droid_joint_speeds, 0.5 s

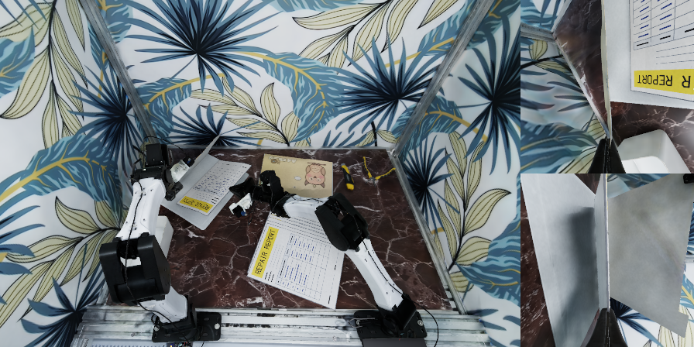R joints 41 145 100 30 -27 -95, 458 188 85, 36 91 -23, 14 20 97, 1. L joints 9 92 79 -43 -10 53, 406 400 191, 50 26 -83, -51 -68 -52, 2. Camera -105 79 896, 62 0 -79, -1 -100 -1

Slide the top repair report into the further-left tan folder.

[0.04, 0.36, 0.73, -0.58, 0.07, -0.07, 1.00, 0.00, 0.00, 0.00, 0.00, 0.00, 0.00, 1.00]
